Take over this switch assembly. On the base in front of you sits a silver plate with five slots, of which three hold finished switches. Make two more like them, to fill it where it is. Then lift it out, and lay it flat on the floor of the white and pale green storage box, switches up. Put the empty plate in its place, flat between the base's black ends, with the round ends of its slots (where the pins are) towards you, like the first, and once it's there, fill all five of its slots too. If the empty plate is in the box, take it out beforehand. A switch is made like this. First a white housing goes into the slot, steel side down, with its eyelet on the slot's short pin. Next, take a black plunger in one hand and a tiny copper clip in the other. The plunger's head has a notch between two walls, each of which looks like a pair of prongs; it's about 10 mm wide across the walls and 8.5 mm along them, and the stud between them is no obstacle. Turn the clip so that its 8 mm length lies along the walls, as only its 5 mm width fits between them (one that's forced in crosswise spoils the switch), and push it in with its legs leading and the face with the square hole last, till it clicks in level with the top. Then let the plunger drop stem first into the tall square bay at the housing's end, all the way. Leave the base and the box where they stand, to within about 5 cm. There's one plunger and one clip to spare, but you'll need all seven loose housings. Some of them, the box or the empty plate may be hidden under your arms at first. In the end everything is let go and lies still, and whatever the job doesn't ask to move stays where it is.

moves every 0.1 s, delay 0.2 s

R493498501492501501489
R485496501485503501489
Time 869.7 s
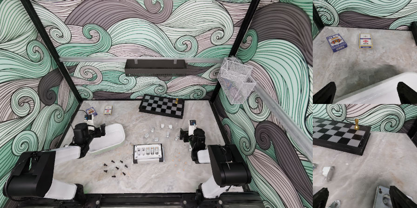C546 R550692378494537593600498507091 L404685379497541591600494506091

R480493503479504502483
R477496502476505502489
R481510496470507502484
R483520490467508502489
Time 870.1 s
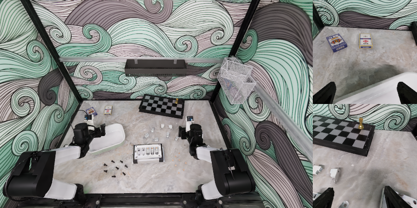C546 R543686381494547588600500507070 L404685379497541591600494506091

R483522488467509501483
R483524488466509501488
R482524486466508500483
R483521485466508500489
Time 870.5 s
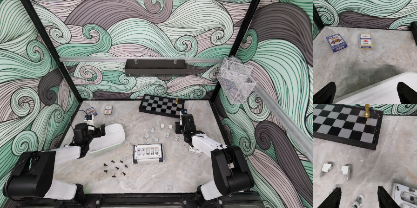C546 R535688382496572570600504501046 L404685379497541591600494506091

R483520485468508500483
R483518486469508500488
R482520485469507501494
R481520484469507501500
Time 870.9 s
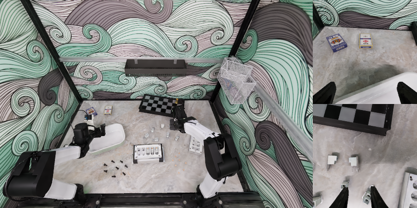C546 R529691382499586551600504496027 L404685379497541591600494506091

R487516482476505501500
R489517481477504501500
R491515481478504501500
R489514487479504501500
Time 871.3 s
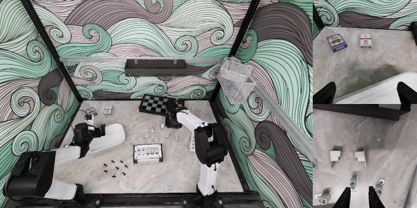C546 R524696381501596528599502489027 L404685379497541591600494506091

R491512487484503501500
R494511484485502500500
R495510485486502500500
R495511489486502501500
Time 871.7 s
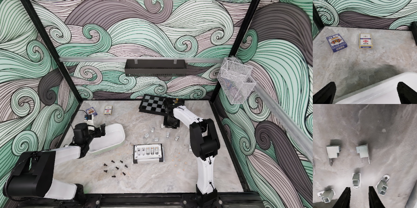C546 R522698381501598518599502486027 L404685379497541591600494506091

R495513489485502501500
R496513488485502501500
R498510488487502500500
R499507488490502500500
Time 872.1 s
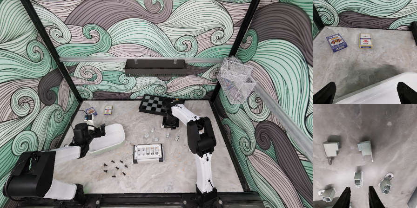C546 R520701381500600509599501485027 L404685379497541591600494506091

R500504489492501499500
R500503491494501500500
R501503493494501500500
R501503493495501500500
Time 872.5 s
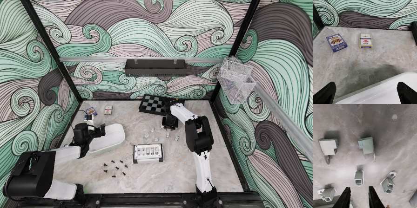C546 R520702380500600504599501485027 L404685379497541591600494506091

R500503493496501499500
R500502494497501499500
R501501497
hold
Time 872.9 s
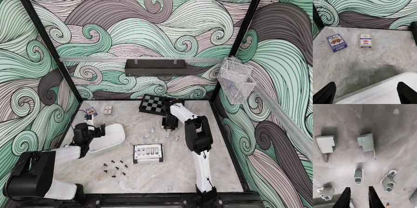C546 R520703378501600500599500484027 L404685379497541591600494506091

hold
hold
hold
hold
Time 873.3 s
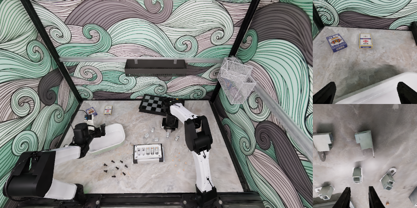C546 R520703378501600499599499483027 L404685379497541591600494506091

R497501501
R495503500500499500500
R495507500
R496510500
R496508500
R496510500
R497511498
R497513497
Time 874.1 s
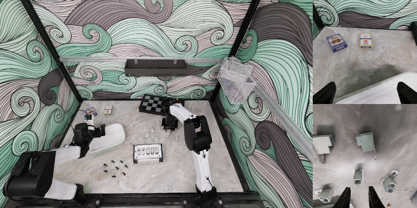C546 R520704379501600500599499483027 L404685379497541591600494506091

R498514496
R497515497
R497514497
R497511497
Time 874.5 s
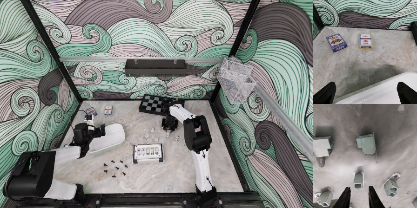C546 R520707379501600500599499483027 L404685379497541591600494506091

R498508496
R498506496
R498506496
R498506496
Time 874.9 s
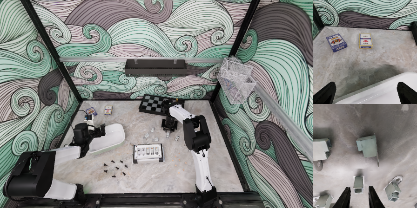C546 R519708379501600500599499483027 L404685379497541591600494506091

R498504496
R499503498
hold
hold
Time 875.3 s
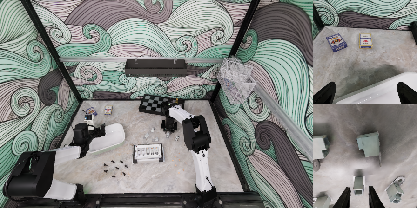C546 R519710378501600499599499484027 L404685379497541591600494506091

hold
hold
hold
R500500499500500500473
R500499500500500500473
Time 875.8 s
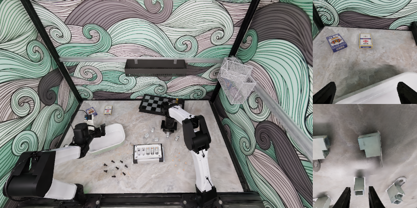C546 R519710378501600500599499484027 L404685379497541591600494506091

R500499500500500500487
R500499500500500500487
R500499500500500500487
R501496494497500500490
R502494487494500500490
R497478483493499502490
R492463483494498504490
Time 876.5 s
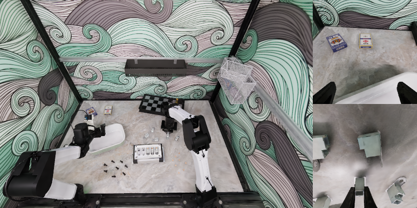C546 R519710377501600498599499484013 L404685379497541591600494506091

R479446484498496506490
R469434484502495509490
R458433477504494510490
R453438472504495511490
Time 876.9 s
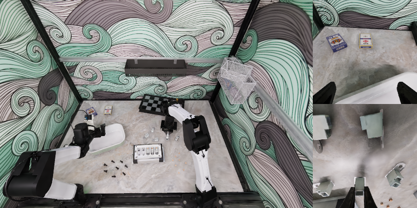C546 R515701372498600492599501487014 L404686379497541591600494506091

R456454469502497509490
R460467469500498507490
R467475473500499506490
R468479474500500506490
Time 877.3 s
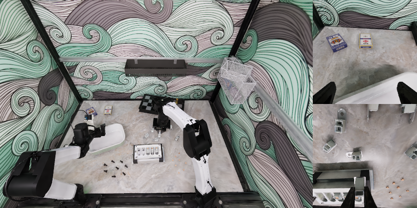C546 R499688362490599494599510495014 L404686379497541591600494506091

R467481473501500507490
R465484471501500507490
R475487480501500506490
R474491483501500507490
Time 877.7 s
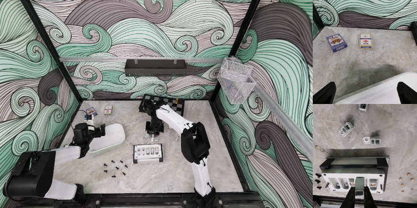C546 R489685352487599492599513498014 L404686379497541591600494506091

R475495485501501507490
R474496484501500507490
R474494484502500507490
R479491490503500507490
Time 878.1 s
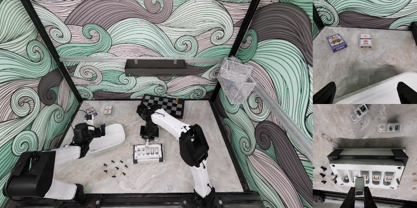C546 R483687347485598490599515499014 L404686379497541591600494506091

R485492494503501506490
R488493497503501506490
R489494497503500506490
R489494496503500506490
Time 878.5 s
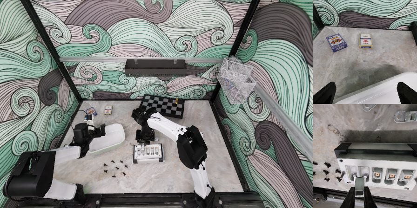C546 R478689344482598489598518499014 L404686379497541591600494506091

R489493497503500506490
R489492497503500506490
R489492498503500505490
R490491498503500505490
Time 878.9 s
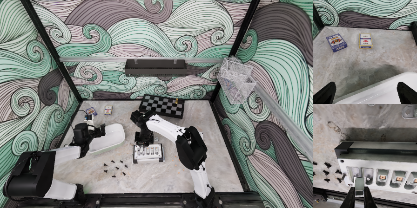C546 R476692342481598489598519500014 L404686379497541591600494506091

R492490499502500505490
R495490500502500504490
R496489501502500504490
R497489501502500504490
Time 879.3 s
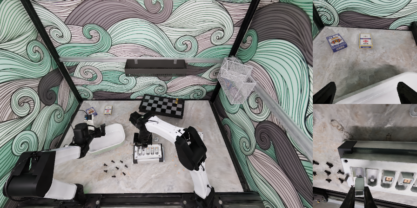C546 R475692341480597489598520500014 L404686379497541591600494506091

R497489501502500504490
R497489501502500503490
R498489501502500503490
R498492501
R498495501
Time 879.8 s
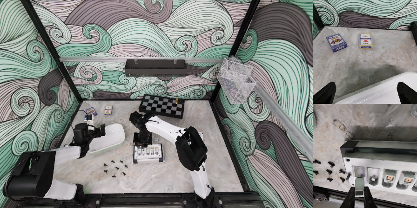C546 R474691341478597490598522500014 L404686379497541591600494506091

hold
hold
hold
R499503502
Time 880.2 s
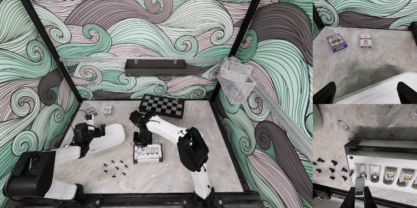C546 R474689341477597491597524501014 L404686379497541591600494506091

R498505503
R498508504
R498511504
R498513505
R499516504
R500519503
R501521503498500498490
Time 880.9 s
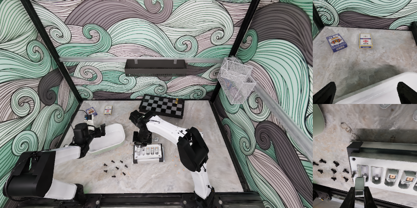C546 R473689342475596493597526501014 L404686379497541591600494506091

R502521501497500497490
R502519500497500497490
R502517500497500497490
R503515500497500497490
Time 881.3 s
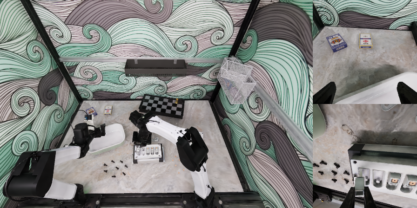C546 R472691343474596493597526501014 L404686379497541591600494506091

R503515500497500497490
R503515499497500497490
R503513499497500497490
R502508499
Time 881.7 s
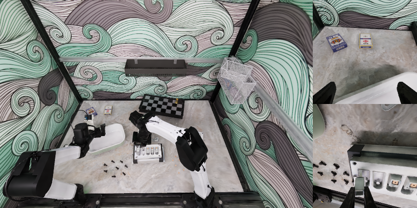C546 R472693343476597491597524501014 L404686379497541591600494506091

R501503500
hold
hold
hold
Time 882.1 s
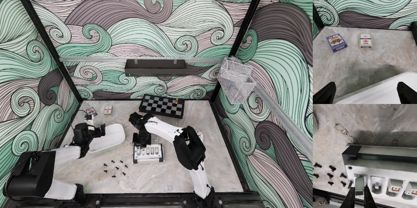C546 R472694342477597490597523501014 L404686379497541591600494506091

R502500502
R503500504
R505500505
R506500507
R505500506
R503500504
R501501502
R501503502
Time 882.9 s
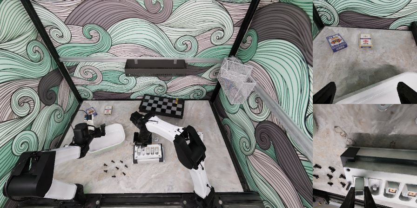C546 R473695344476597490597524501014 L404686379497541591600494506091

R501505501
R500507501
R501507500
R501507500
R501506501
R501503501
R501502501
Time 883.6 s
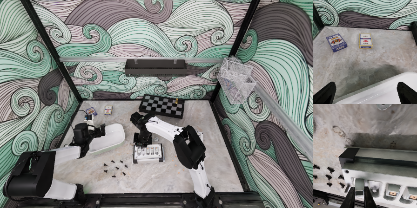C546 R473696343477597490597524501014 L404686379497541591600494506091

R501502501
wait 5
R500501500503499496490
R499503499505499491490
R498503500506499488490
R498503502508499486490
R498501501508499485490
